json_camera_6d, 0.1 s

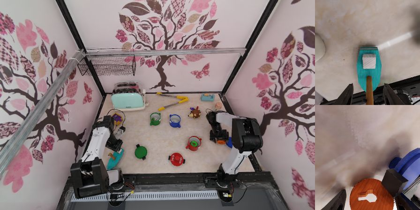R 443 254 889, 44 76 48, 83 -14 -54, 72. L -263 270 796, 0 68 74, 91 31 -28, 43. Camera 879, -1 -65 -76
{"right": {"position": [0.443, 0.254, 0.889], "rotation": [0.343, -0.638, 0.690, 0.829, -0.139, -0.541], "gripper": 0.072}, "left": {"position": [-0.263, 0.270, 0.796], "rotation": [0.420, -0.669, 0.614, 0.908, 0.309, -0.284], "gripper": 0.043}}

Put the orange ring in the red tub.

{"right": {"position": [0.443, 0.254, 0.889], "rotation": [0.342, -0.638, 0.690, 0.830, -0.140, -0.541], "gripper": 0.067}, "left": {"position": [-0.263, 0.270, 0.796], "rotation": [0.420, -0.669, 0.614, 0.908, 0.309, -0.284], "gripper": 0.044}}
